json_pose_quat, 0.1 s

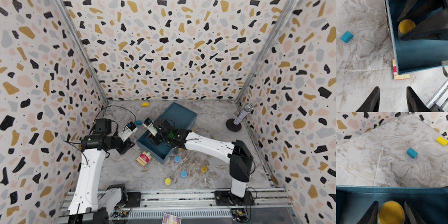R 290 153 191, 45 63 -63, 81 -59 0, 35. L 227 251 222, 43 -42 -80, -70 -71 0, 39. Camera -121 67 885, 64 -2 -77, -1 -100 1
{"right": {"position": [0.290, 0.153, 0.191], "rotation": [0.194, -0.805, -0.411, -0.381], "gripper": 0.035}, "left": {"position": [0.227, 0.251, 0.222], "rotation": [0.121, 0.876, -0.361, 0.295], "gripper": 0.039}}

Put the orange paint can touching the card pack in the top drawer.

{"right": {"position": [0.290, 0.153, 0.187], "rotation": [0.195, -0.803, -0.410, -0.385], "gripper": 0.053}, "left": {"position": [0.175, 0.215, 0.223], "rotation": [0.106, 0.908, -0.283, 0.290], "gripper": 0.044}}
